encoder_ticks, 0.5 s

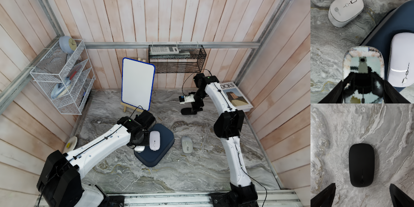R joints 10 152 153 -84 -9 -83, 517 -194 77, 9 18 -98, 99 2 10, 83. L joints -38 88 67 -57 -9 -37, 259 136 123, 25 0 -97, -1 -100 0, 56. Camera -48 62 800, 63 -1 -77, -2 -100 0
2161,3772,3786,1096,1946,1109,83,1615,3046,2806,1396,1944,1625,56

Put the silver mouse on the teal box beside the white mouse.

2161,3772,3786,1096,1946,1109,83,1614,3052,2761,1449,1945,1624,45
